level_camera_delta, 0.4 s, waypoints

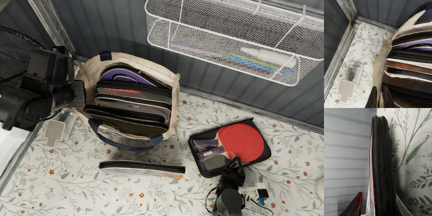R 278 738 114, 45 26 85, 5 95 -32, 42. L -235 532 284, -3 82 57, 100 1 4, 8. Camera 779, 2 92 40, 100 -3 0

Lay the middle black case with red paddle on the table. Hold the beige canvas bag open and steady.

R480489479491495498501 L500500500500500500492
